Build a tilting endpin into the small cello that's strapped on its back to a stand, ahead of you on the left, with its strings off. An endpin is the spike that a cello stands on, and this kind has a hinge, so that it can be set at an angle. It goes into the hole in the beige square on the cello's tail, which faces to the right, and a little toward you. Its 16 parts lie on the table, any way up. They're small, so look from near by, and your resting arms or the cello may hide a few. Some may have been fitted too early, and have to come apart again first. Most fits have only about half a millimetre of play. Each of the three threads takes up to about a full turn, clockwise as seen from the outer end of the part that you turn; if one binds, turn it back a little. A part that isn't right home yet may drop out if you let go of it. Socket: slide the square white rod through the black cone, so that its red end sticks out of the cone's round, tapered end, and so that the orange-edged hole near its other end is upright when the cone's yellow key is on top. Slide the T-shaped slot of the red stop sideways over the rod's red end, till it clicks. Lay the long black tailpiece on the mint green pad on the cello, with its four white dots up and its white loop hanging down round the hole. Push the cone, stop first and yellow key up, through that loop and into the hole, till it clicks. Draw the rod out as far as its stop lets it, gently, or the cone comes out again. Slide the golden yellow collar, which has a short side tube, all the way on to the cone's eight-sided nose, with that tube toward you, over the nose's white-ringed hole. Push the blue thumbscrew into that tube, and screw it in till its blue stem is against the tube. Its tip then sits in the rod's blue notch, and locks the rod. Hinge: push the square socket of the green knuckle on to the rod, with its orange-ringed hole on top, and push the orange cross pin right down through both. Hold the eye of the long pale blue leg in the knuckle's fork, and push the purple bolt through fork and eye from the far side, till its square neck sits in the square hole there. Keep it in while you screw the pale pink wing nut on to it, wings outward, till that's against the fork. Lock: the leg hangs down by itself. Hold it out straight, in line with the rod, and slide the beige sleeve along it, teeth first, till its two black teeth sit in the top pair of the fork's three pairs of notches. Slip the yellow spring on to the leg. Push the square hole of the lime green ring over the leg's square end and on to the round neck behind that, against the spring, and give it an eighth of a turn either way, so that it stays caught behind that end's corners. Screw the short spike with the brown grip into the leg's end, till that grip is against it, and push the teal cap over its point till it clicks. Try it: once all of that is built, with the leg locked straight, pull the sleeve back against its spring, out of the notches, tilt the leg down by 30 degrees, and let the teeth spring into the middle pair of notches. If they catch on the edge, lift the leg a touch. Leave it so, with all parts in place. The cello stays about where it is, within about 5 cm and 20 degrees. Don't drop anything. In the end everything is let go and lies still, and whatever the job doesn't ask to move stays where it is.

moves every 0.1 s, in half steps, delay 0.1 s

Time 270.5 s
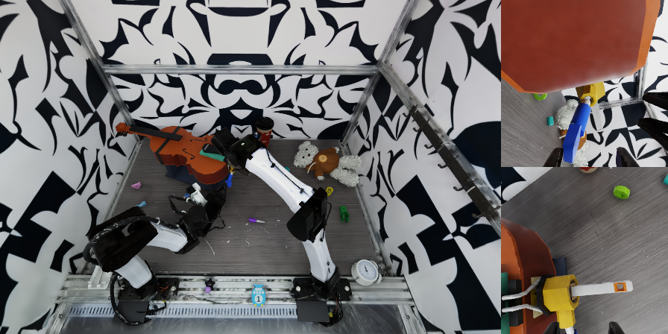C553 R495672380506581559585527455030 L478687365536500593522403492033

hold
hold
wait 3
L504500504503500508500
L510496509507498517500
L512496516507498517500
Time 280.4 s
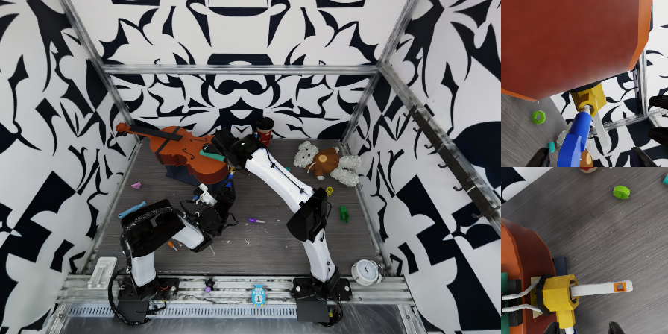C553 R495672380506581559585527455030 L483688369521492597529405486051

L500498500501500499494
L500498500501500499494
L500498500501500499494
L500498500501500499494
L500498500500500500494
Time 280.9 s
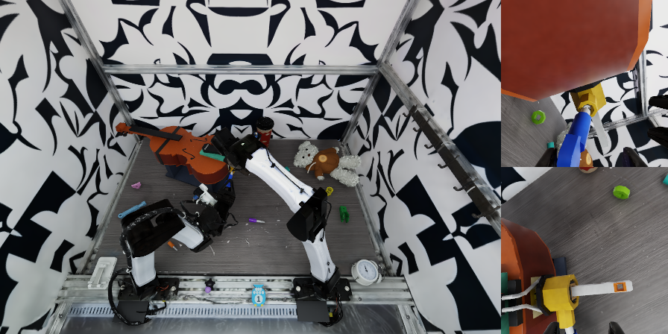C553 R495672380506581559585527455030 L483688369521492597528405486041

L500498500500500500494
L499498499500500500494
L499498499500500500494
L499498499500500500494
L499498499500500500494
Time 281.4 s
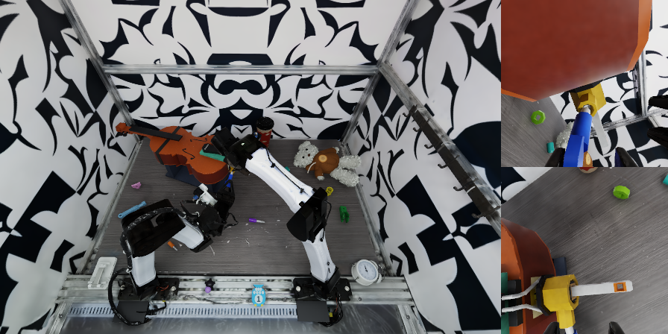C553 R495672380506581559585527455030 L483688369521492597528405486030

L500498500500500500494
L500498500500500500494
L499498499500500500494
L499498499500500500494
L500498500500500500494
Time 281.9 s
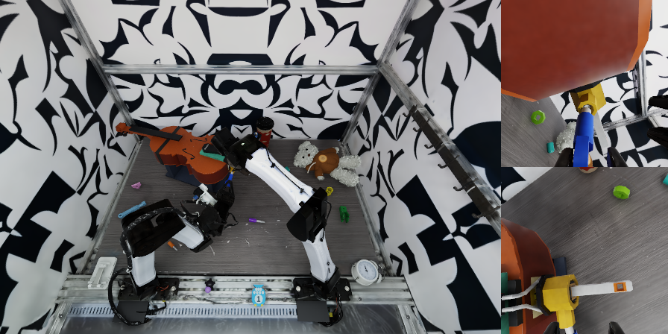C553 R495672380506581559585527455030 L483688369521492597528405486020

L500498500500500500494
L500498500500500500494
L500498500500500500495
L500498500500500500495
L500498500500500500495
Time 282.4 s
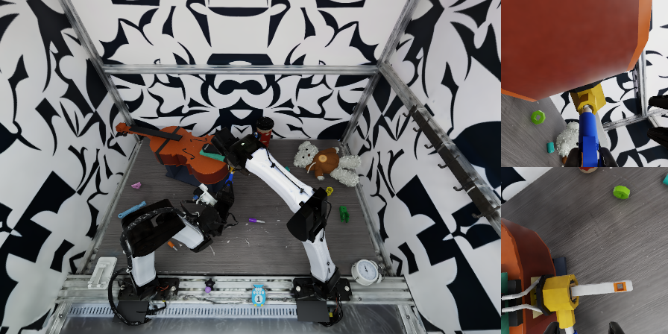C553 R495672380506581559585527455030 L483688369521492597528405486009

L500498500500500500495
L500498500500500500495
L499498499500500500495
L499498499501500499507
hold
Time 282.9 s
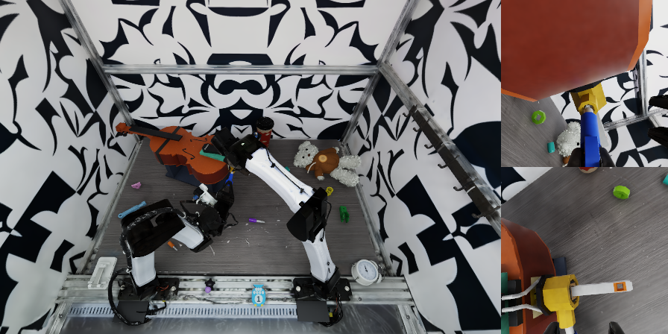C553 R495672380506581559585527455030 L483688369521492597528405486007

hold
hold
L496498502500506500490
L493496502499514501493
L490496502497520503494
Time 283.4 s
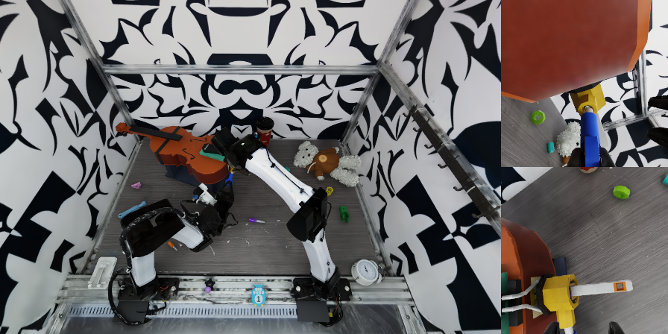C553 R495672380506581559585527455030 L483688369522492597528405486007

L490496502496522502494
L494498500496520502494
L494500500496516502494
L499502499497510500494
L499502499499506499494
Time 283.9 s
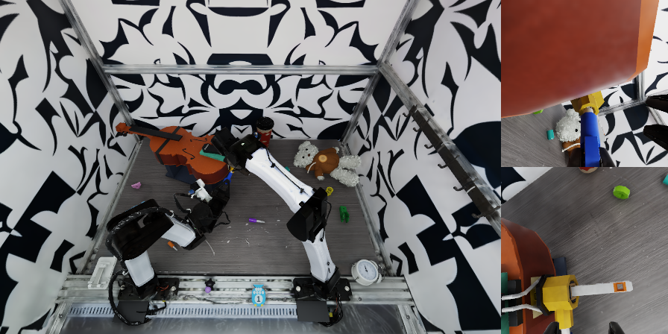C553 R495672380506581559585527455030 L481687370534494594529405484007

hold
hold
hold
hold
hold
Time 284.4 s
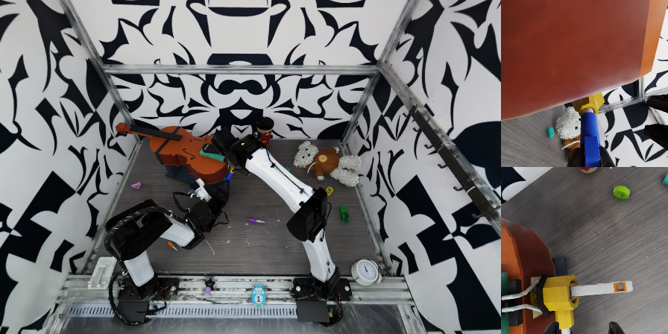C553 R495672380506581559585527455030 L481687370535495594528405484007

hold
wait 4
L500496503
L500494506
L500496506
L500496506
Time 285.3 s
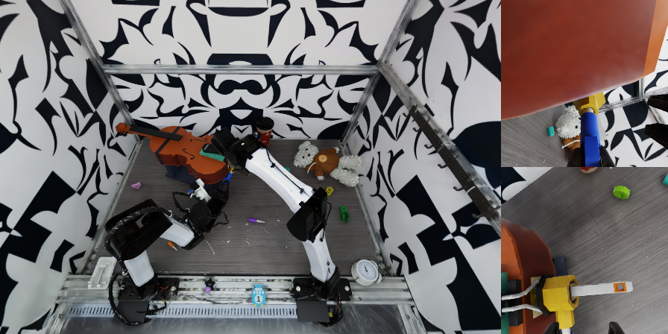C553 R495672380506581559585527455030 L481687370536495593528405484007

L500496506515496537494
L500496506530492578494
L500498506541490610494
L502498507549488628494
L502498507551488638494
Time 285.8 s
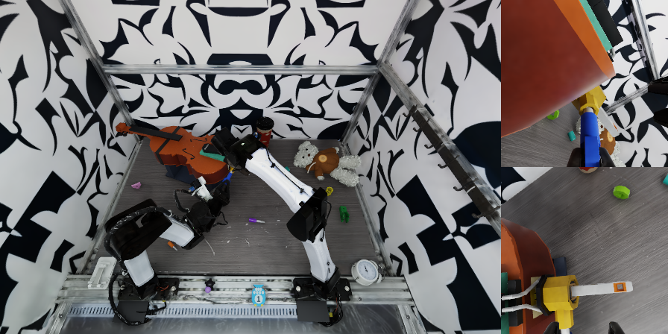C553 R495672380506581559585527455030 L481687370536495593556421474007

L502498507553488642494
L502498507554488643494
L503498508554488643494
L503498508554488643494
L503498508553488645494
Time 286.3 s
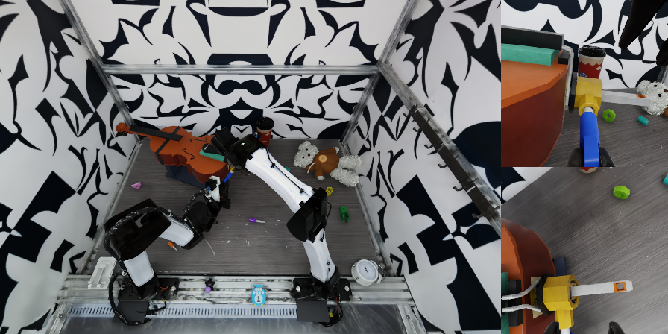C553 R495672380506581559585527455030 L480687370536495593593496464007

L505498507553488645494
L506498508553488645494
L506498508554488643494
L506498508554488643494
L508496510554488643494
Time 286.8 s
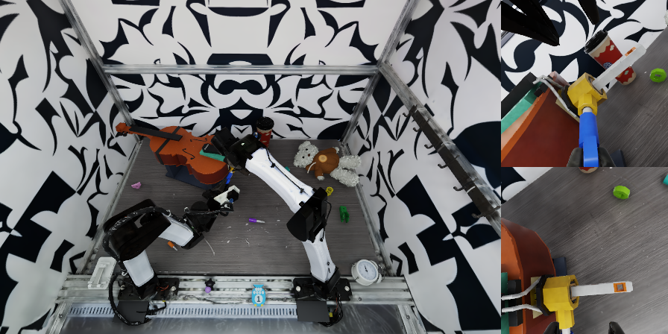C553 R495672380506581559585527455030 L480687370536495593562576480007

L506496511554488643494
L506496511554486643494
L506498511554486643494
L506500511538490604494
L508500510525494565494
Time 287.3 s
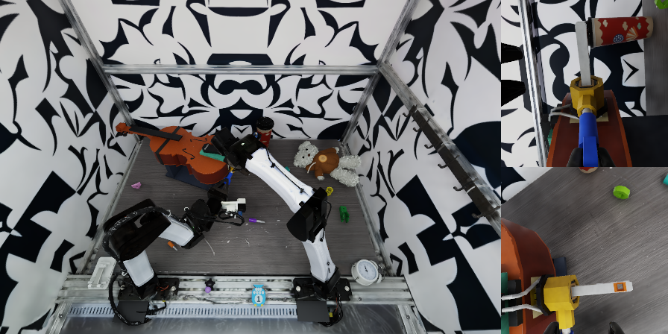C553 R495672380506581559585527455030 L480687370536495593485598511007

L508500510512496535494
L506500508505496518494
L506500508502496510494
L506500508502498507494
L506502508
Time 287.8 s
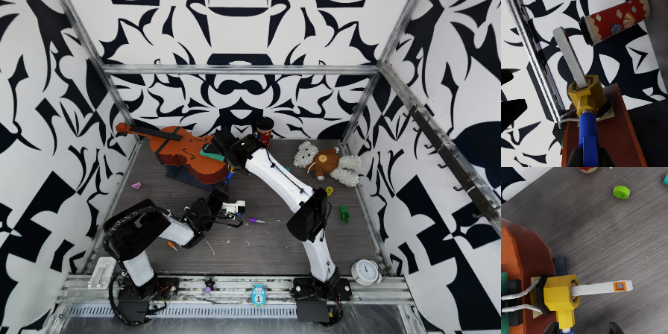C553 R495672380506581559585527455030 L481686371536495593465592518007

L504502504
L504502504
L503502503
L503502503
L501500501499500499540
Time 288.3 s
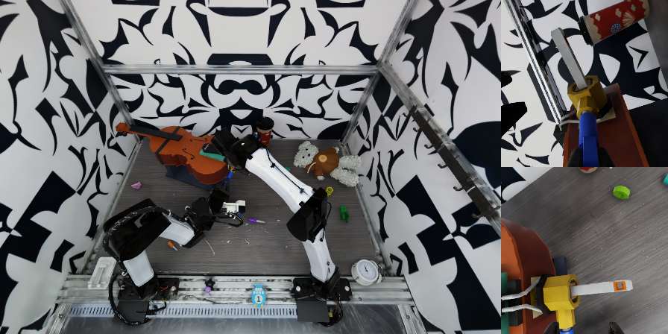C553 R495672380506581559585527455030 L481686371536495593463591519007

L500500500500500500540
L499502499500500500534
L496510496497500503508
L496510496492502488500
L496512496486502474500
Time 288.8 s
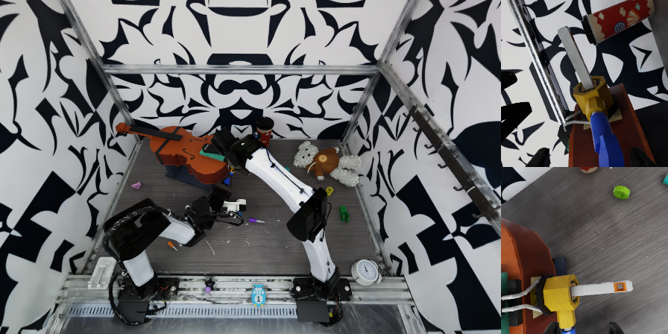C553 R495672380506581559585527455030 L481685372536494593464591519052

L496512496482504460500
L496512496478504453500
L497512494478504450500
L496512496477504447500
L496514496476504446500
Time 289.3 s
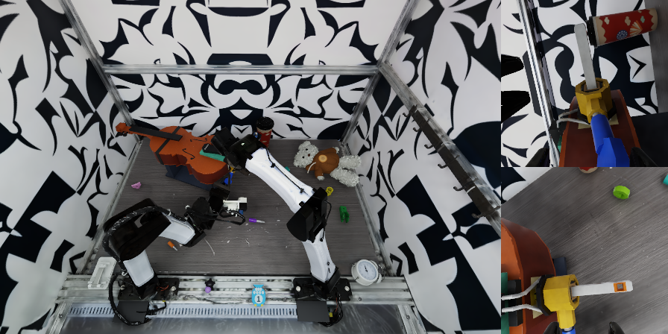C553 R495672380506581559585527455030 L481685372536494593485598512052

L497514494476506446500
L497514494476506446500
L497514494476506446500
L496516496476504446500
L496516496476504446500
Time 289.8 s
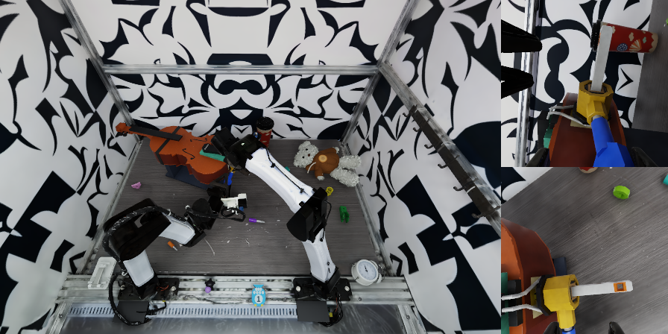C553 R495672380506581559585527455030 L481685372535494593515599501052

L496516496476504446500
L497514494476506446500
L497514494476506446500
L497514494476506446500
L496516496476504446500
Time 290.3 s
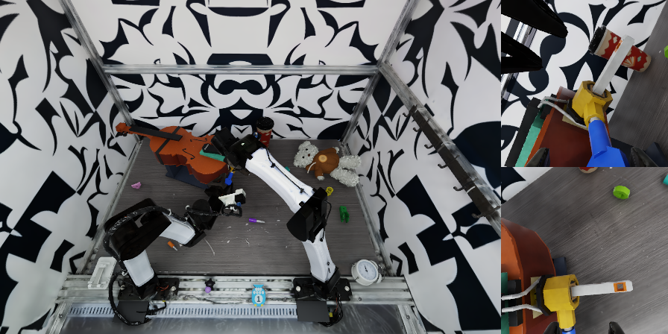C553 R495672380506581559585527455030 L481685372535494593544589489052

L496516496476504446500
L496516496476504446500
L496514496476506446500
L497514494477506447500
L496514496477506447500
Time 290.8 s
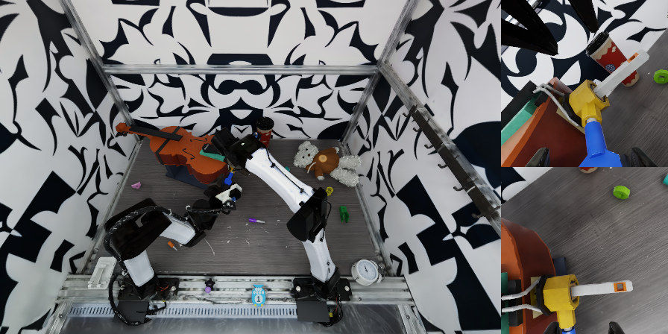C553 R495672380506581559585527455030 L481686372535495593568570478052

L496514496477504447500
L496514496476504446500
L496512496466506418500
L496512496456510390500
L496512496448512367500
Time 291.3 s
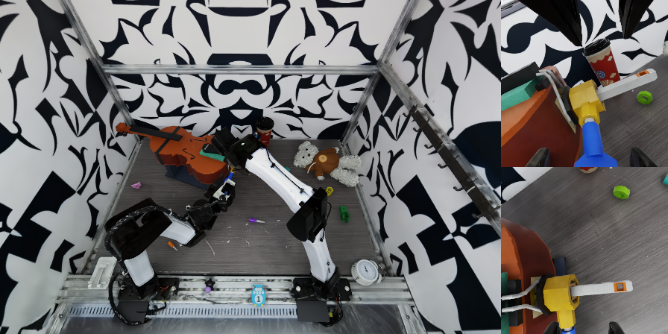C553 R495672380506581559585527455030 L481686372535495593587537469052

L496512496444512356500
L497512494441512350500
L497512494440512349500
L497510494440512346500
L497512494440512346500
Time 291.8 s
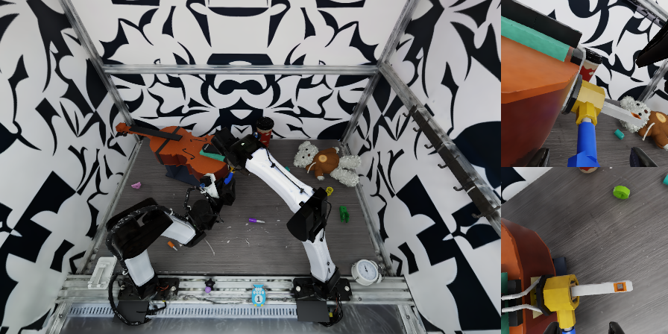C553 R495672380506581559585527455030 L481687372535495593580450467052

L497512494456510388500
L497512494471508431500
L497512494484504464500
L497512494489502482500
L497512494494502492500
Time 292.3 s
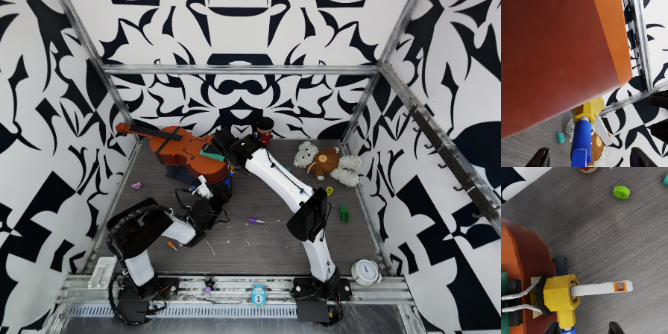C553 R495672380506581559585527455030 L482686372535494593539410480052

L497512494496502496500
L497512494
L497512494
L497512494
L498510496
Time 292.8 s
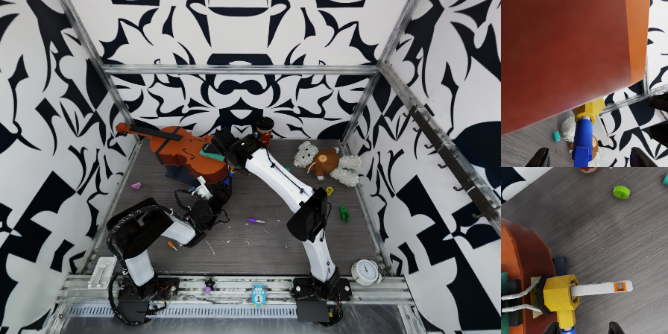C553 R495672380506581559585527455030 L481687371535495593535408481052

L500506497
hold
hold
L500500500501500501460
L500500500500500500460
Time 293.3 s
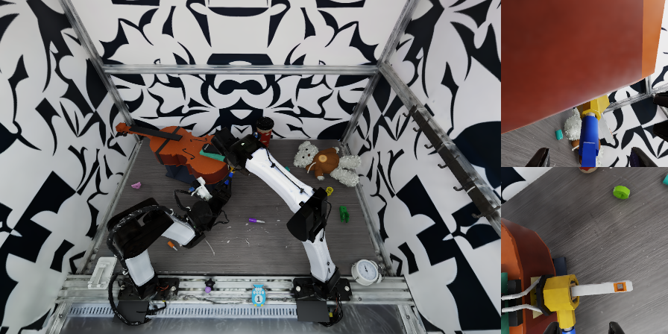C553 R495672380506581559585527455030 L481688371535495593536408482043

L500500500500500500467
L500500500500500500487
L500502500499500501494
L499502501499500501494
L500502500499500501494
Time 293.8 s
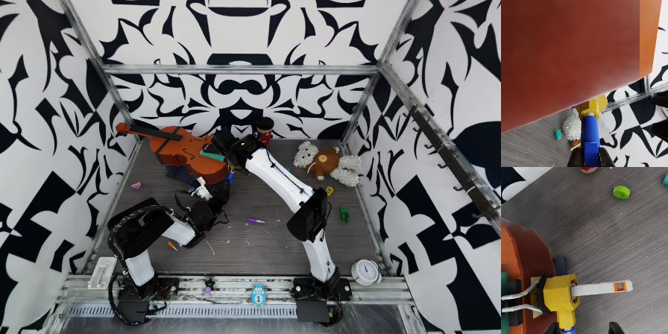C553 R495672380506581559585527455030 L481688371536495593535408481007

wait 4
L499496501
L500492503500498500494
L500492503
L500492503
L499494504513496536494
L499494504528492571494
L499492504539490603494
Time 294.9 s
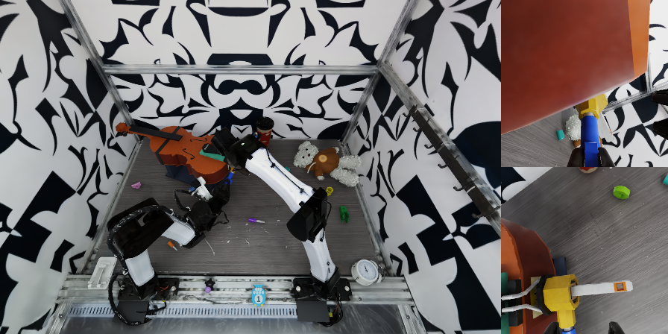C553 R495672380506581559585527455030 L481688371536495593542412479007

L500492506544490618494
L500492506548488626494
L500494506549488631494
L500492506551488632494
L502492507551488632494
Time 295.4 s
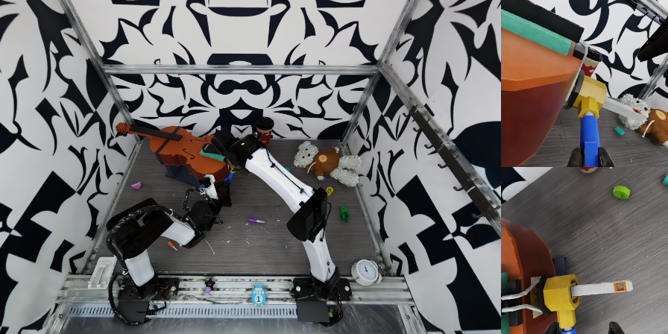C553 R495672380506581559585527455030 L481688371536495593587466465007

L502494507551488632494
L500494508551488632494
L500494508551488635494
L500494508551488635494
L500494508551488635494
